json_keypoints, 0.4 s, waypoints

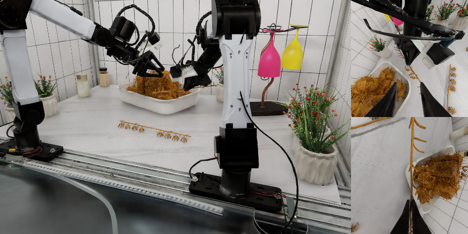R 401 -64 124, 21 58 -79, 56 59 58, 3. L 352 22 189, 38 -78 -50, -92 -28 -27, 42. Camera -503 -342 385, 87 31 -37, 34 -94 -1
{"right": {"points": [376.6, -133.8, 218.9, 394.7, -70.8, 117.7, 407.8, -57.1, 131.2]}, "left": {"points": [306.2, 115.3, 249.1, 323.8, 13.5, 180.7, 380.6, 30.7, 197.6]}}

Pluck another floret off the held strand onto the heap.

{"right": {"points": [376.1, -134.0, 218.6, 394.7, -70.2, 118.2, 406.0, -58.5, 129.7]}, "left": {"points": [315.9, 89.4, 228.5, 326.1, -14.1, 161.0, 384.5, -0.2, 177.1]}}
